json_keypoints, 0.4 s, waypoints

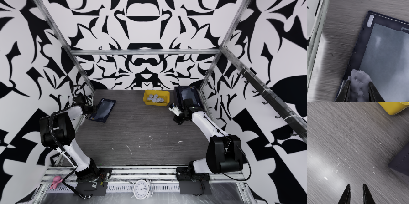R 336 -231 102, 32 31 -90, 68 -73 -1, 21. L 464 446 48, 56 8 -82, 14 -99 0, 29. Camera -49 -55 801, 62 -1 -78, -1 -100 1
{"right": {"points": [297.8, -267.2, 209.7, 322.6, -215.6, 102.3, 350.2, -245.5, 102.0]}, "left": {"points": [397.0, 436.6, 146.9, 467.8, 422.2, 48.1, 460.9, 470.3, 48.1]}}

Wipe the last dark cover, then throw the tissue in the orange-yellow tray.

{"right": {"points": [298.0, -267.2, 209.8, 322.7, -215.3, 102.5, 350.7, -245.7, 102.2]}, "left": {"points": [466.1, 423.2, 149.1, 533.0, 424.8, 49.0, 529.7, 444.5, 49.1]}}
